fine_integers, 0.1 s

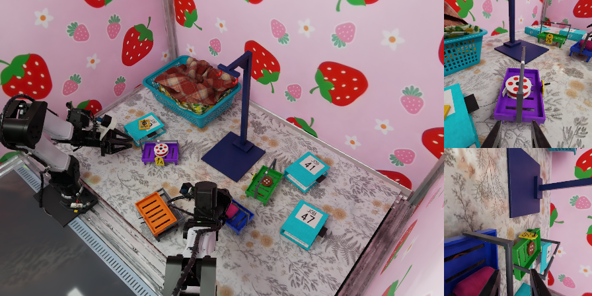R 277 -142 103, 79 29 -54, 57 -1 82, 31. L 236 273 87, 68 -70 -21, -71 -70 1, 30. Camera -173 -534 1025, 49 43 -76, 65 -76 -1
27725,-14162,10257,15794,18276,11549,3127,23556,27304,8656,19609,-8130,15707,3009

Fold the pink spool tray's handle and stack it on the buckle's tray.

27482,-14160,9983,15762,18440,11495,3158,23571,27325,8656,19606,-8152,15723,2990
